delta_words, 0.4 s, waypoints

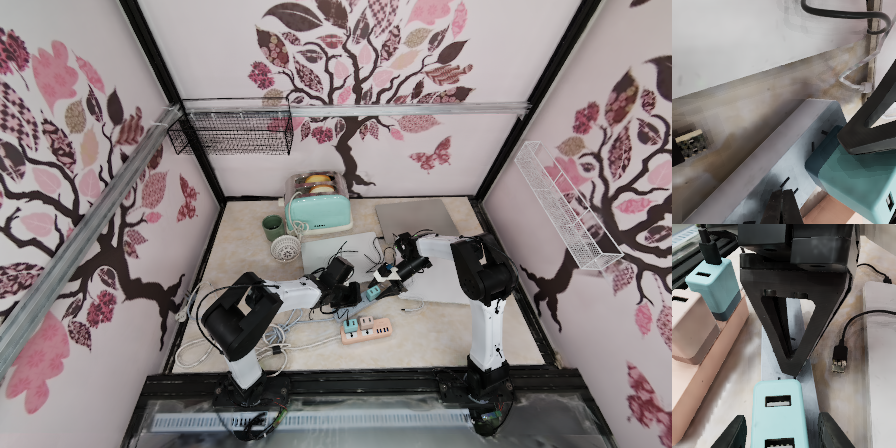R 121 825 396, -78 49 -39, -44 0 90, 44. L 65 841 378, 58 79 20, 82 -57 -8, 0. Camera 883, -1 77 64, 100 1 0

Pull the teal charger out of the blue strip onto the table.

R right 0 tipaway 0 close 44 L left 3 down 3 near 2 tipnear 1 tipleft 1
